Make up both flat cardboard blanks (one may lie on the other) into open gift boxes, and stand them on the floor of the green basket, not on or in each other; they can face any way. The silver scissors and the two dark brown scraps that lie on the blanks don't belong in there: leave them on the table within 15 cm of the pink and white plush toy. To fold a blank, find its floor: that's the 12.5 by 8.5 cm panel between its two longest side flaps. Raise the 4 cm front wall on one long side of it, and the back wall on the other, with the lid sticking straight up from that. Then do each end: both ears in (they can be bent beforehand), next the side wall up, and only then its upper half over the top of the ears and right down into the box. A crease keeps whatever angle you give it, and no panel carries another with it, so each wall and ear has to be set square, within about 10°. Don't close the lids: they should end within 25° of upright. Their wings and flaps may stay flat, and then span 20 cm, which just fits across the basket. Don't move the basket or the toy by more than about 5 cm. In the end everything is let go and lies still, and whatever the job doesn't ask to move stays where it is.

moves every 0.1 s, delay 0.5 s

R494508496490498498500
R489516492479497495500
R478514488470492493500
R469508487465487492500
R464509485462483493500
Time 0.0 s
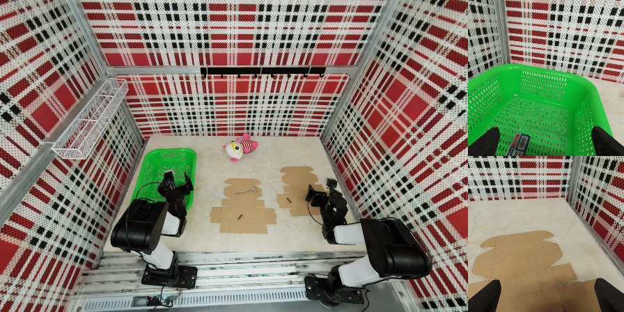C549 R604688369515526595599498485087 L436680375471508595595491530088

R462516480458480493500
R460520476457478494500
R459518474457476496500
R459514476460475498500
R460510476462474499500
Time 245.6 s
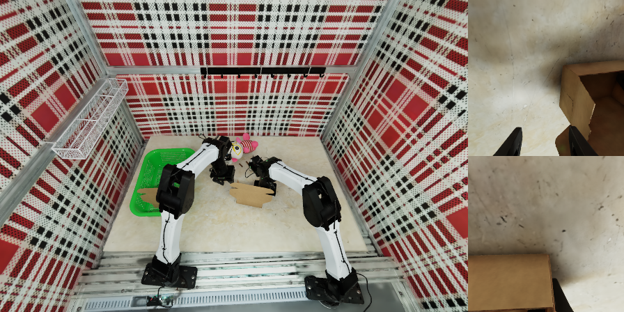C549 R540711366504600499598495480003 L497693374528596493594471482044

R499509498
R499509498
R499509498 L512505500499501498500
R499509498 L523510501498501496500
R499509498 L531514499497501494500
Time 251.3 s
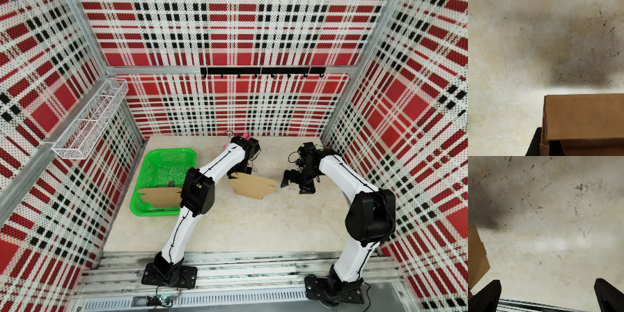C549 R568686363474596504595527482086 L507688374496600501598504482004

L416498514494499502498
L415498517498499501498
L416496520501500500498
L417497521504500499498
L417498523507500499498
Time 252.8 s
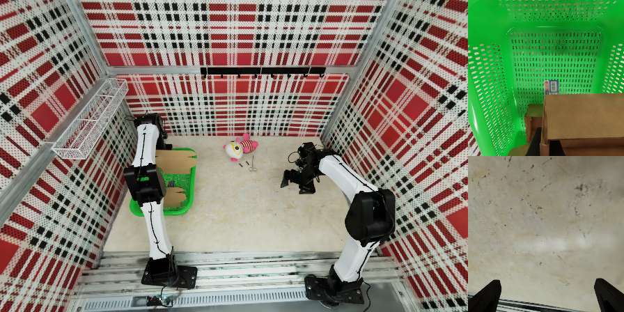C549 R568686363474596503595526482086 L418677392494600505600505507004

L493541505503502498498
L492531506505501499498
L493521507506501499498
L494515506506501499498
L495509504505501499498
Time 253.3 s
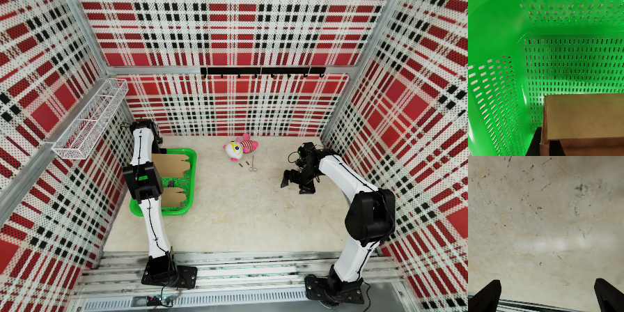C549 R568687363474596503595526482086 L410691394496600499600504506004

L497508501503501499498
L497502501
L497499501
L497498501
L497498501
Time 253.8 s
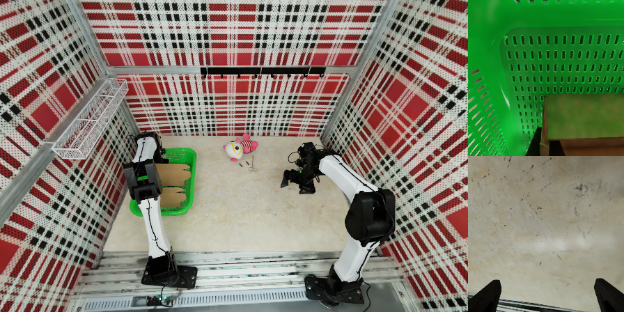C549 R568687363474596503595526482086 L409707392497600495600504506004

L497498501
L497498501
L498498501
L498498501
L498498501
L499498500
L499498500
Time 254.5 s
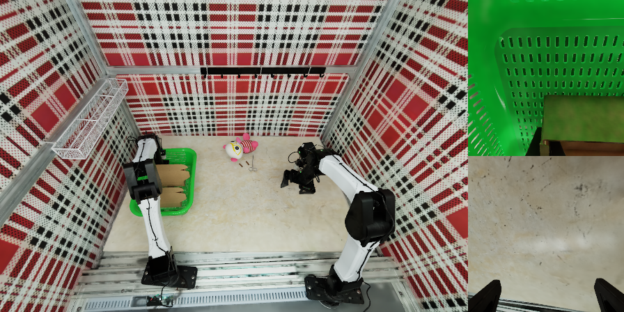C549 R568687363474596503595526482086 L409708392497600495600503505004

L499498501
hold
L499498501
L499498501
hold
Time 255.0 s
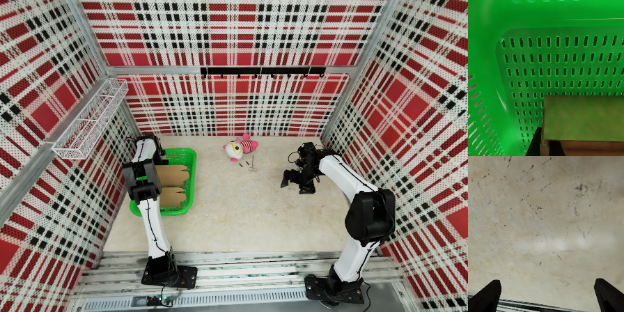C549 R568687363474596503595526482086 L409708392498600497600502505004

hold
hold
hold
L500498500500500501519
L500498500500500501519
L500499500500500501515
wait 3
L505490496496499498500
L508481491492499497500
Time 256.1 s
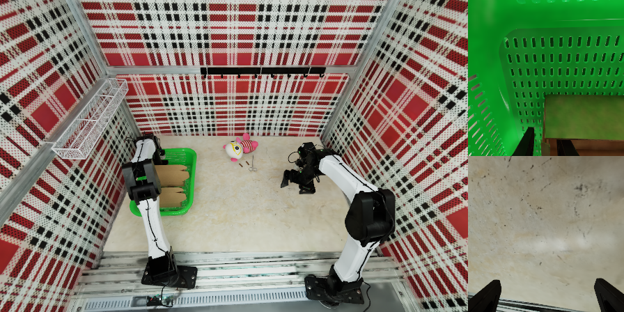C549 R568687363474596503595526482087 L408708392498600497600503505021

L509458497496499498500
L512448499498499497500
L514449504505499497500
L518453508510500497500
L526460505511500497540
L532452507515500497540
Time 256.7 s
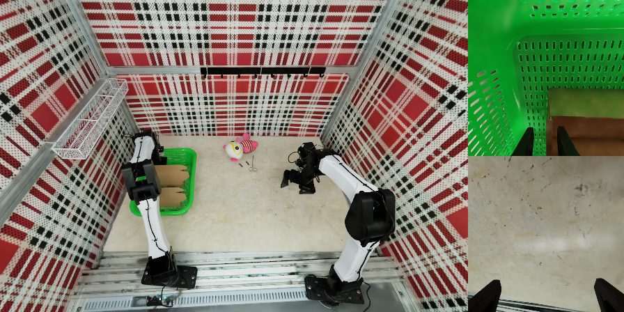C549 R568687363474596503595526482087 L408701394496600500600504505022

L534445507518500498540
L533447507518500498527
L524466507513500498518
L516484507507500498505
L510500506502499498500
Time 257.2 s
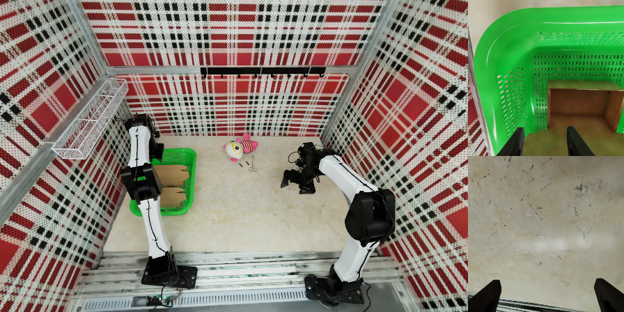C549 R568687363474596503595526482087 L409680399494599513600506506050

L508505505
L507505505
L507505505
L507505504
L507505504
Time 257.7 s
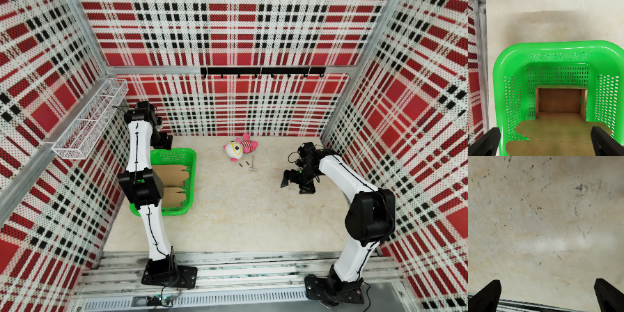C549 R568687363474596503595526482087 L417662400492595531600507506086

L506505504
L504505503
L502504502
L501503501
L500503501
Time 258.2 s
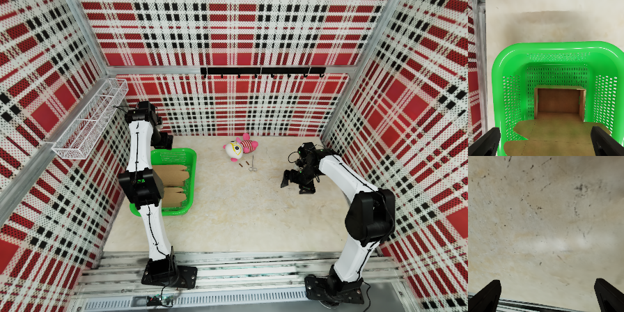C549 R568687363474596503595526482087 L418662400492595531600506507086

L500503500
L500503500
L500502500
hold
hold
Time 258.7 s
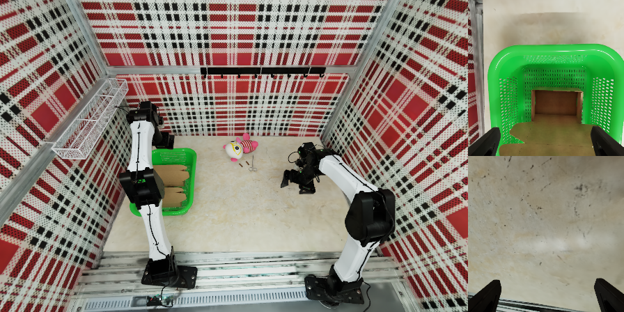C549 R568687363474596503595526482087 L419662401493595531600505507086

hold
hold
hold
hold
hold
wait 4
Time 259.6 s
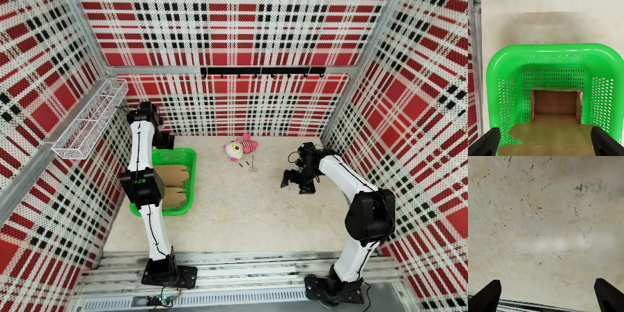C549 R568687363474596503595526482087 L419663401493595531600505507087

hold
hold
hold
hold
hold
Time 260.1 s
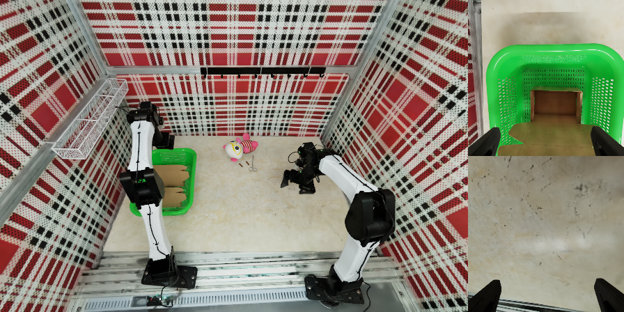C549 R568687363474596503595526482087 L419663401493595531600505507087

done
